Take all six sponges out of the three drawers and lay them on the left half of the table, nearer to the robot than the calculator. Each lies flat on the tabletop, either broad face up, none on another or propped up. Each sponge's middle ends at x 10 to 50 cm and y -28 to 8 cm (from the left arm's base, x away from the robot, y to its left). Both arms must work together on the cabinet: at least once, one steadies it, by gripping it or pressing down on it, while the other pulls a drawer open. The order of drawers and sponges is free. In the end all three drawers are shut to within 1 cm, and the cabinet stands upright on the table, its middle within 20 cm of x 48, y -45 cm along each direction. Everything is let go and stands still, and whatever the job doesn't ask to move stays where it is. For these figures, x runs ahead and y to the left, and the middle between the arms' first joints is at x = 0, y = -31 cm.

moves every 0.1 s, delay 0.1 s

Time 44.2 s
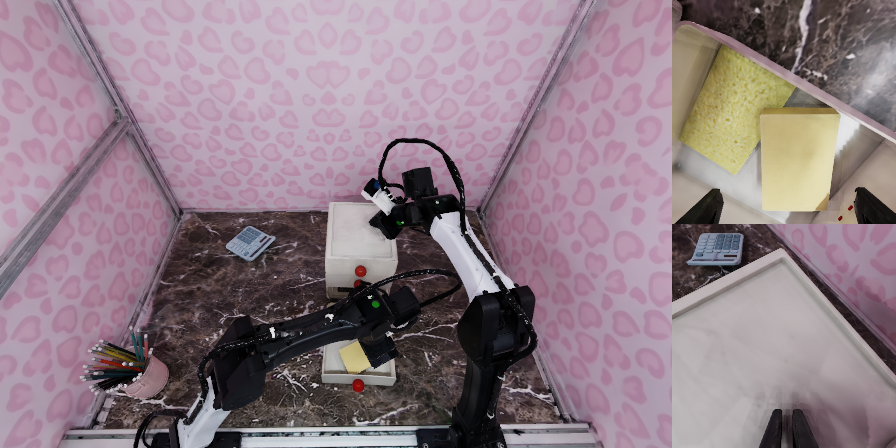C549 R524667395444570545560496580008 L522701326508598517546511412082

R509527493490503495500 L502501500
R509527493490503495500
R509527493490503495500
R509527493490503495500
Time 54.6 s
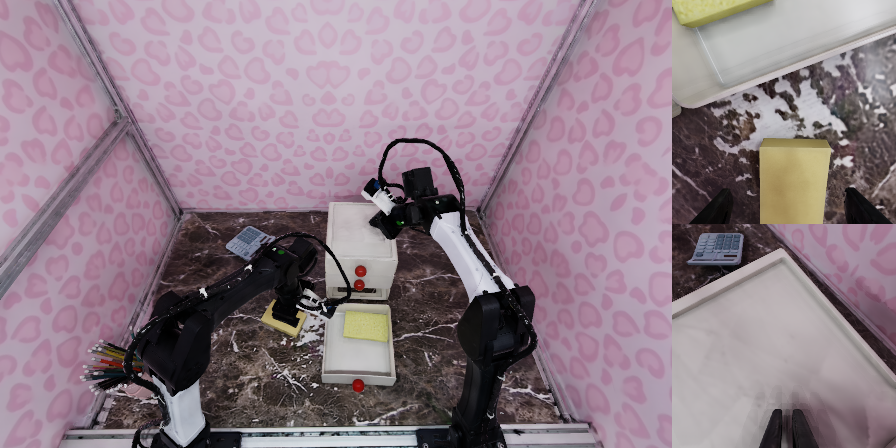C549 R524667395444570545560496580008 L478704343515599497466502406066

R509527493490503495500 L529477494502486495489
R509527493490503495500 L534477495503487494489
R509527493490503495500 L543476495504486493489
R509527493490503495500 L535480497504489494489
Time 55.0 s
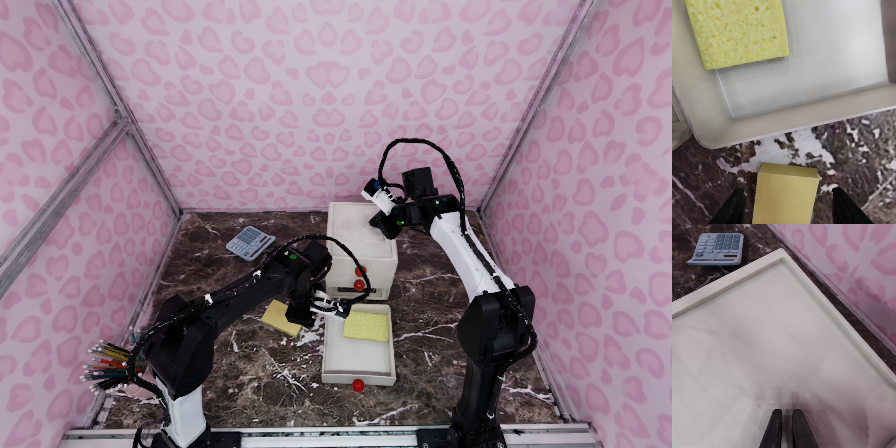C549 R524667395444570545560496580008 L485701340518598498474503403052

R509527493490503495500 L535486498503489494489
R509527493490503495500 L537491499503489495489
R509527493490503495500 L545493499503488494489
R509527493490503495500 L537493500504491495489
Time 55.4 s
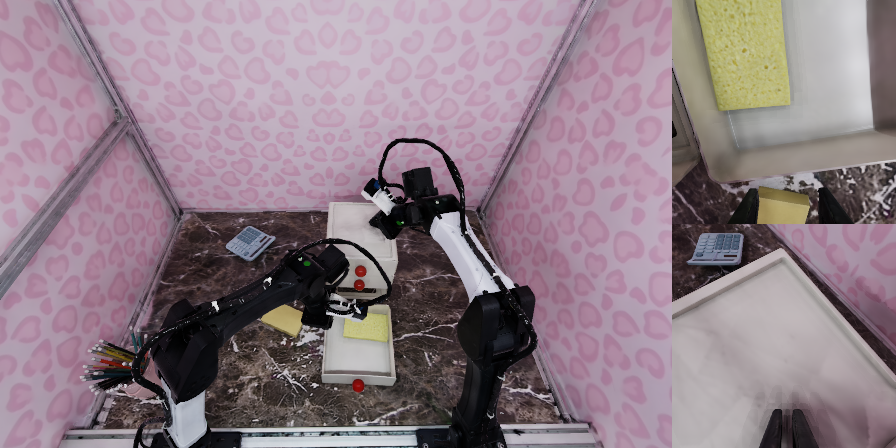C549 R524667395444570545560496580008 L498699337522598500482504402033

R509527493490503495500 L537493501504490495489
R509527493490503495500 L539492502505489495489
R509527493490503495500 L547492503505488495489
R509527493490503495500 L537493503505491496489
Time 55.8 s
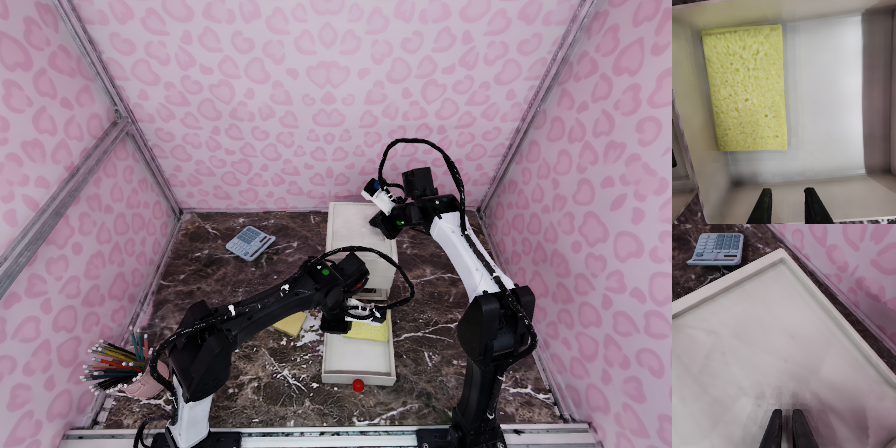C549 R524667395444570545560496580008 L509699334525597502487505401016

R509527493490503495500 L532504508505491496491
R509527493490503495500 L527514515505491496495
R509527493490503495500 L523513518505491496500
R509527493490503495500 L518517521506493497500
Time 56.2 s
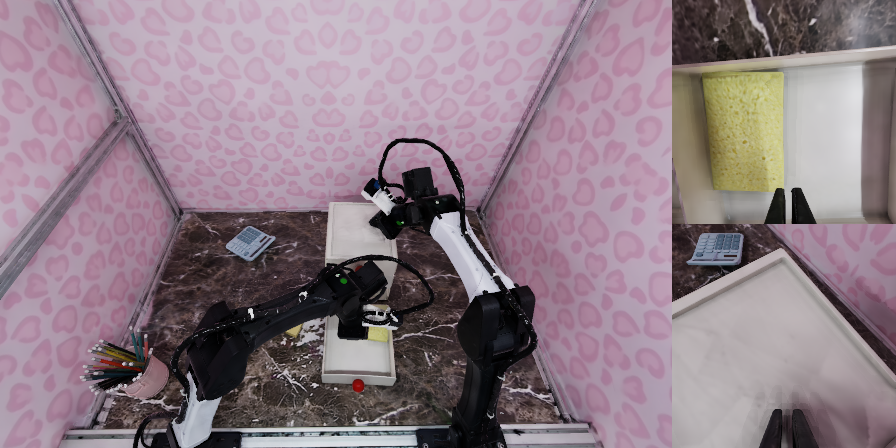C549 R524667395444570545560496580008 L516705333525597502492504400005

R509527493490503495500 L514515521506495496500
R509527493490503495500 L511512521506496496500
R509527493490503495500 L507516517505496497500
R509527493490503495500 L504517514504497498500
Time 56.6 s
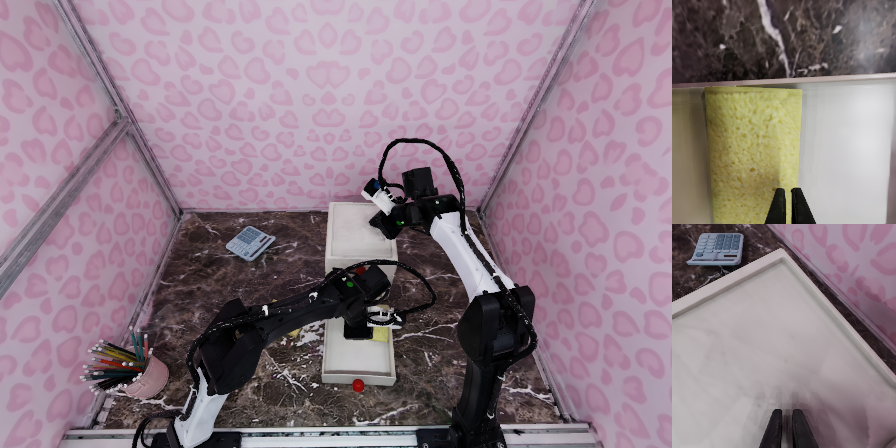C549 R524667395444570545560496580008 L519710336527596504493506400005

R509527493490503495500 L503516513504497499500
R509527493490503495500 L504509513504497498500
R509527493490503495500 L504507512505497498500
R509527493490503495500 L503506511504497498500
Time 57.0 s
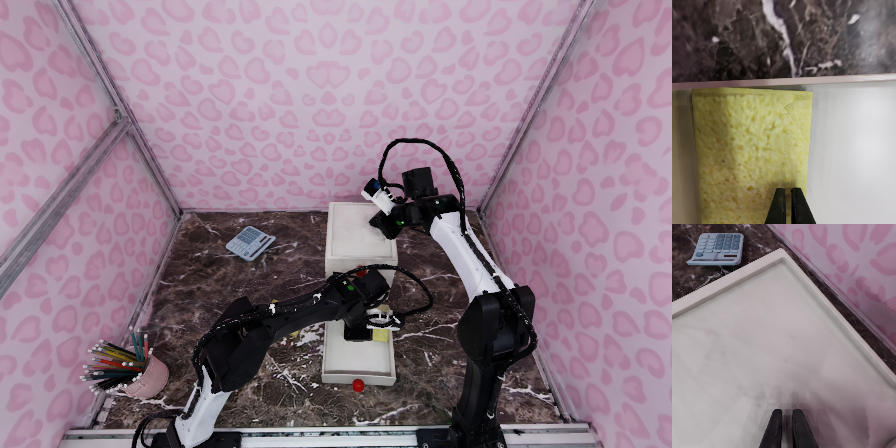C549 R524667395444570545560496580008 L519715337527596504494506400005

R509527493490503495500 L503507511504498499500
R509527493490503495500 L503508511504498499500
R509527493490503495500 L502509511504498499500
R509527493490503495500 L502508510504497499500
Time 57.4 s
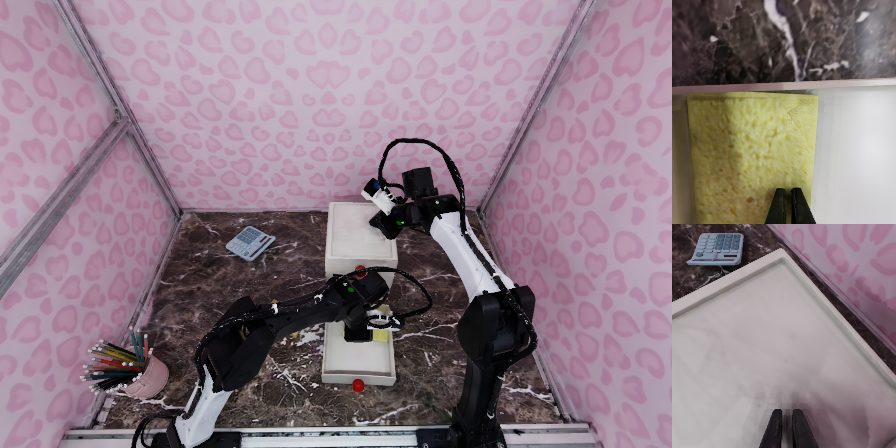C549 R524667395444570545560496580008 L520717337528596505494507400005

R509527493490503495500 L502506510504497499500
R509527493490503495500 L501504510503497500500
R509527493490503495500 L501503510503498500500
R509527493490503495500 L501502509503498500500
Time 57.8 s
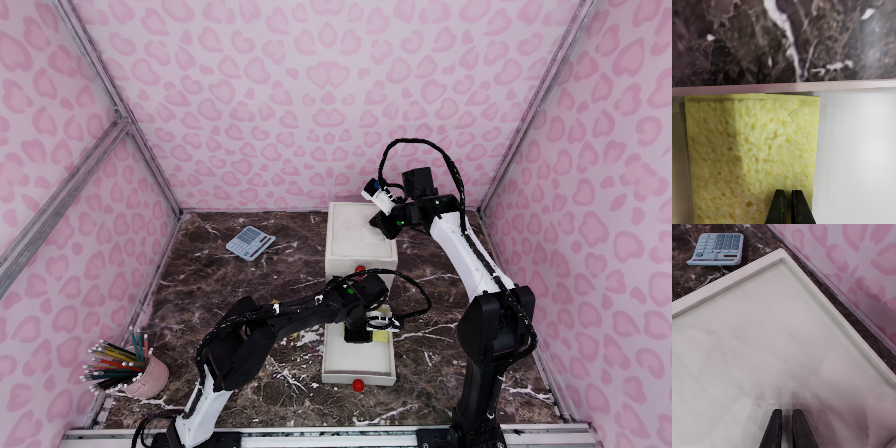C549 R524667395444570545560496580008 L520719337528596505494507400005

R509527493490503495500 L501502509503498500500
R509527493490503495500 L501501509503497500500
R509527493490503495500 L501501509503498500500
R509527493490503495500 L501501508503498500500
R509527493490503495500 L501501506
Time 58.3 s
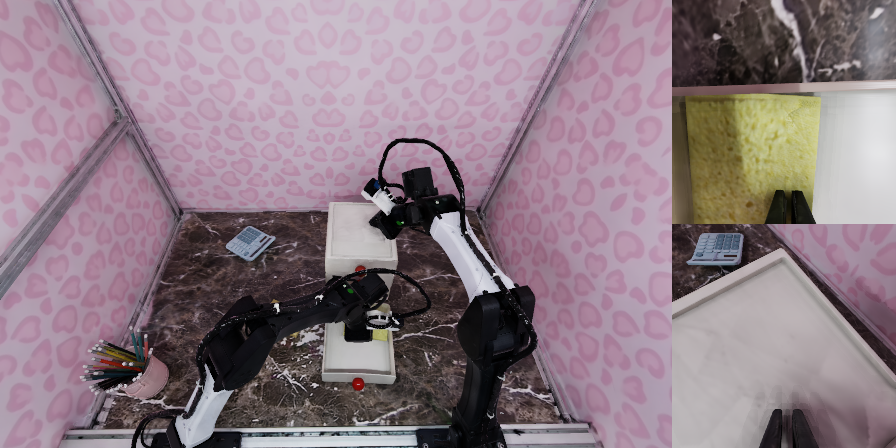C549 R524667395444570545560496580008 L520719339528596507495509401005

R509527493490503495500 L501501503
R509527493490503495500
R509527493490503495500
R509527493490503495500
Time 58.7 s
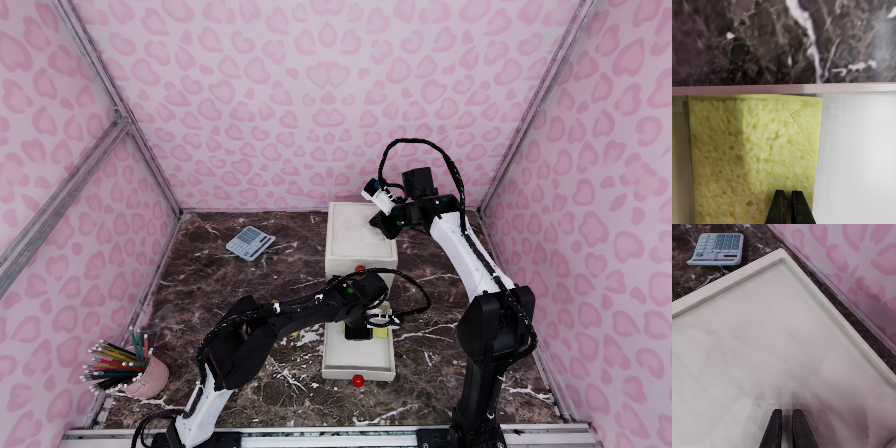C549 R524667395444570545560496580008 L520719340528596509496511401005

R509527493490503495500 L500501498
R509527493490503495500 L500501498
R509527493490503495500 L500501498
R509527493490503495500
R509527493490503495500
R509527493490503495500
R509527493490503495500
R509527493490503495500
R509527493490503495500
R509527493490503495500
R509527493490503495500
R509527493490503495500 L499502493
R509527493490503495500 L498502487499501500500
R509527493490503495500 L497502480497501501500
R509527493490503495500 L495502472496502502500
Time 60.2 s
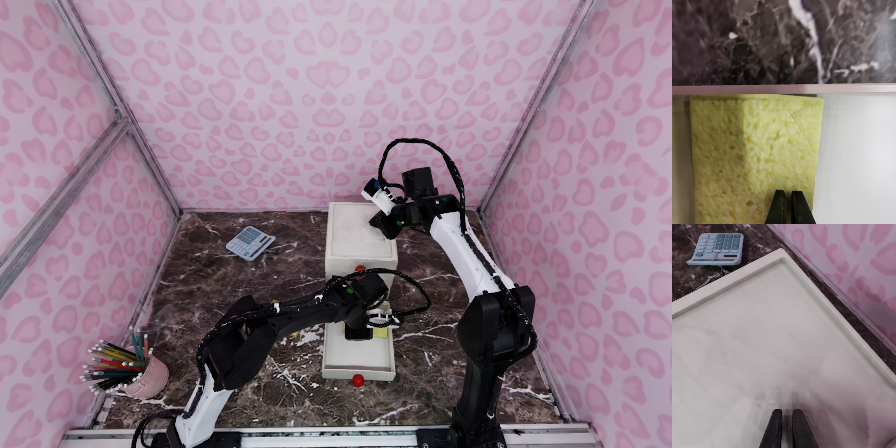C549 R524667395444570545560496580008 L520719340529595510497511401005

R509527493490503495500 L494502466495503504500
R509527493490503495500 L494502462494504505500
R509527493490503495500 L493501462494504505500
R509527493490503495500 L492500460492504505500
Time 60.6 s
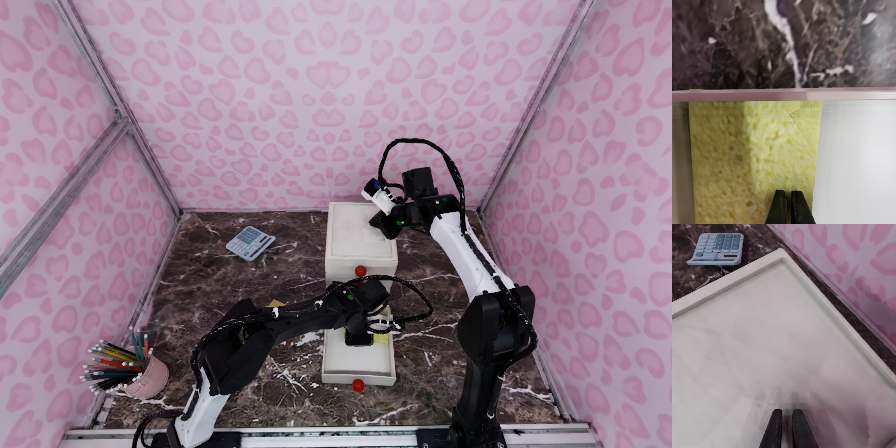C549 R524667395444570545560496580008 L521719336529595510496511401004

R509527493490503495500 L491498462492504505500
R509527493490503495500 L490496468493503505500
R509527493490503495500 L488492472493503504500
R509527493490503495500 L488488474494502504500
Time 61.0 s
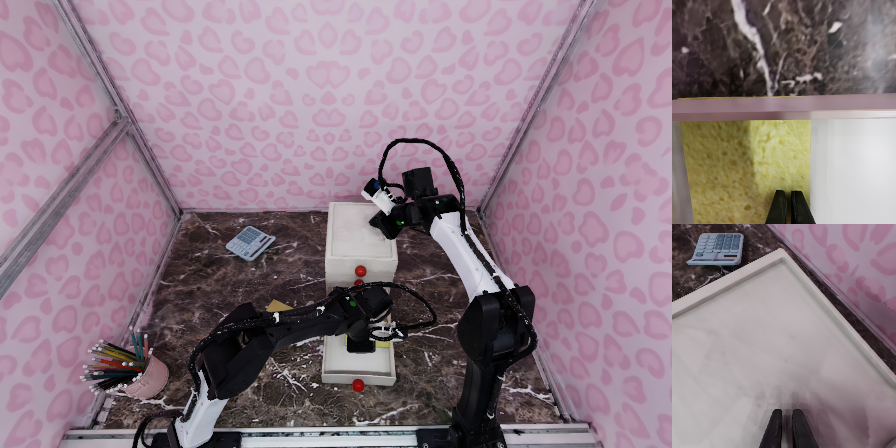C549 R524667395444570545560496580008 L521719332528596508494510401004

R509527493490503495500 L488476474494502504500
R509527493490503495500 L489465475494502503500
R509527493490503495500 L490467484494502503540
R509527493490503495500 L494470495496502501540
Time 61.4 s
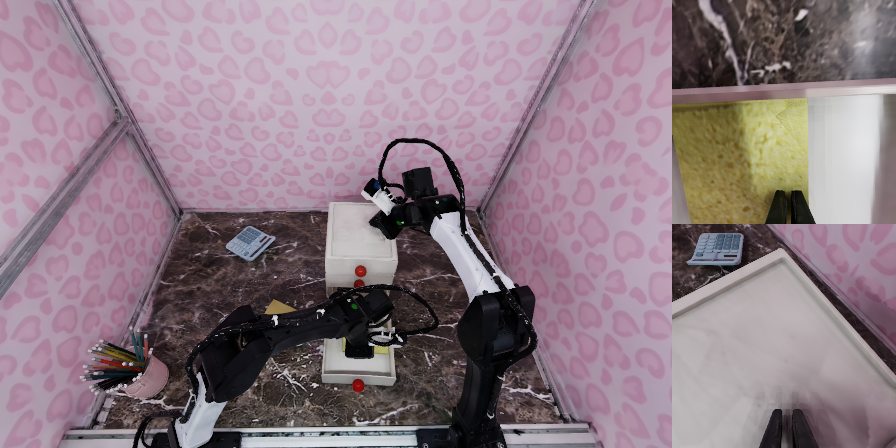C549 R524667395444570545560496580008 L518717326522597502492504400023

R509527493490503495500 L497474503497502499525
R509527493490503495500 L499479503499502498500
R509527493490503495500 L498484506499503499540
R509527493490503495500 L498488506499503499540
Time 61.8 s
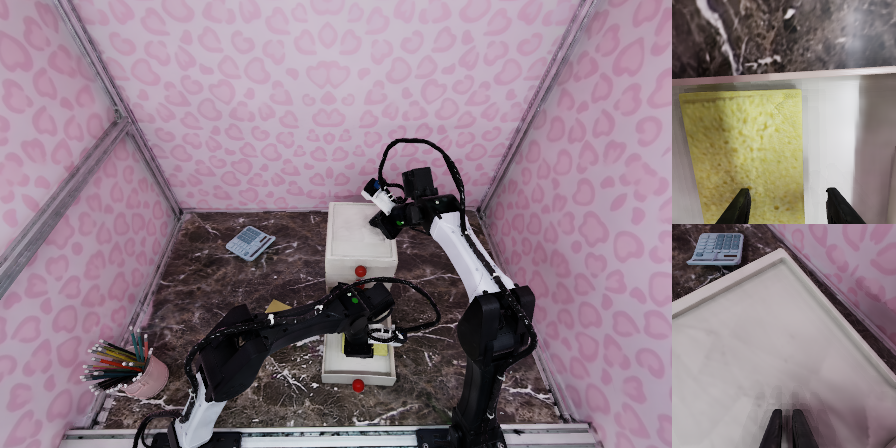C549 R524667395444570545560496580008 L518714326522598500493501400056

R509527493490503495500 L500489508499504499527
R509527493490503495500 L499489509499504499506
R509527493490503495500 L500488506499504499500
R509527493490503495500 L501487503499503498500
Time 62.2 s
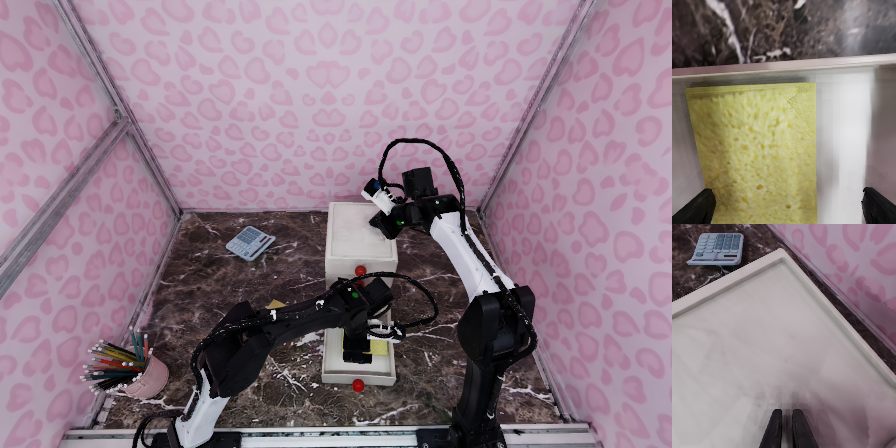C549 R524667395444570545560496580008 L517715329520598498492500400091

R509527493490503495500 L501486500500503498500
R509527493490503495500 L502486500500503498500
R509527493490503495500 L502486501501502498500
R509527493490503495500 L502486501501502497500
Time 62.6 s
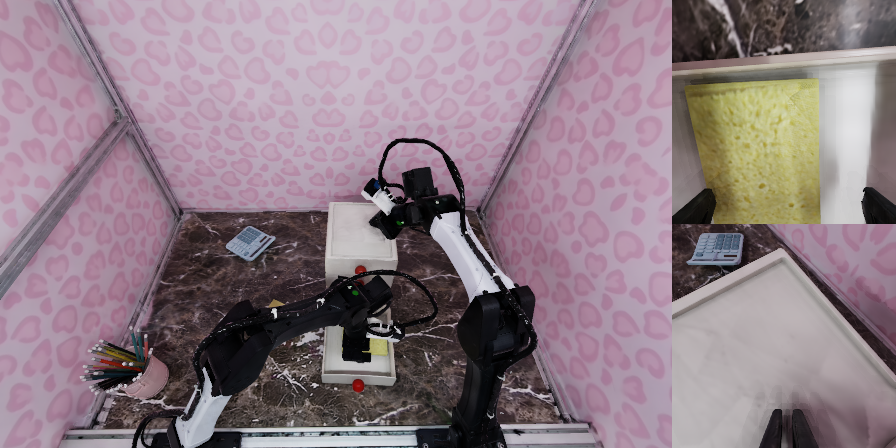C549 R524667395444570545560496580008 L517715329520598497491499400091

R509527493490503495500 L502488501501502497500
R509527493490503495500 L501489500
R509527493490503495500 L501489501
R509527493490503495500 L501490501
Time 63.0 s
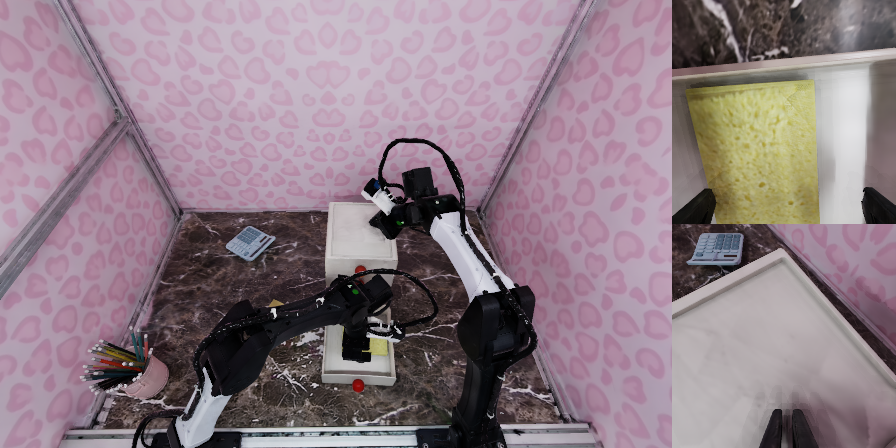C549 R524667395444570545560496580008 L517714329520598496489498401091

R509527493490503495500 L502490502
R509527493490503495500 L502491501
R509527493490503495500 L501494501
R509527493490503495500 L501498501
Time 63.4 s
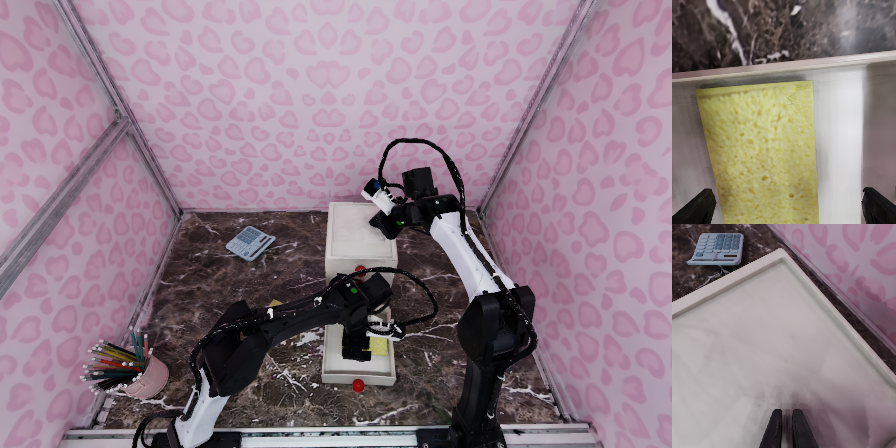C549 R524667395444570545560496580008 L517712329522598497488499401091

R509527493490503495500
R509527493490503495500
R509527493490503495500
R509527493490503495500 L504508507500495501500
R509527493490503495500 L507514514500491501500
R509527493490503495500 L507521513500492501500
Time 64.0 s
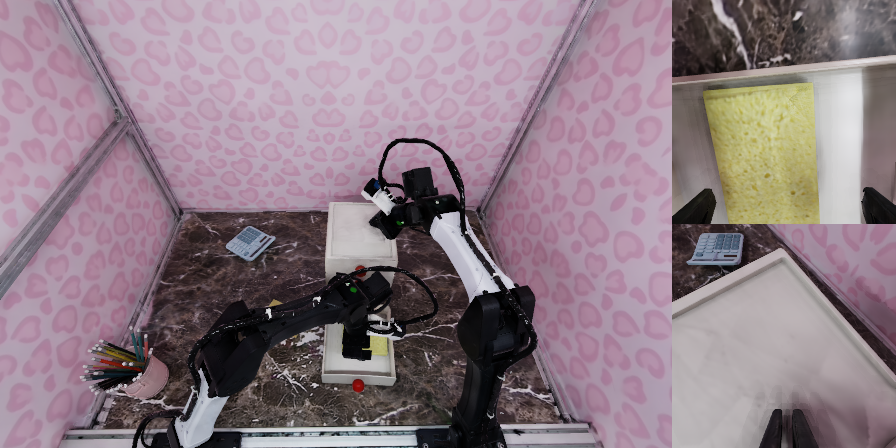C549 R524667395444570545560496580008 L518710330523597498489500401091

R509527493490503495500 L503532509499493502500
R509527493490503495500 L498540503498495504500
R509527493490503495500 L497541501498496504500
R509527493490503495500 L496536500498497505500
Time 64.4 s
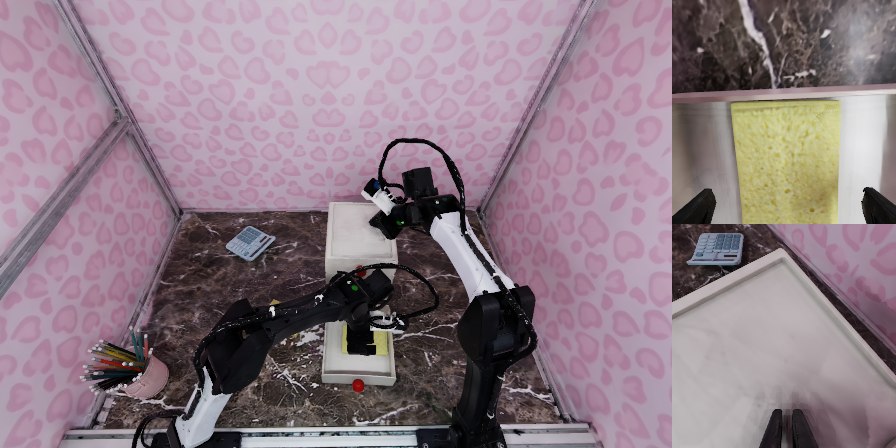C549 R524667395444570545560496580008 L520713333526597500494502400091

R509527493490503495500 L495530500498498505500
R509527493490503495500 L495525499498498504500
R509527493490503495500 L494523499498498504500
R509527493490503495500 L494523498498498505494
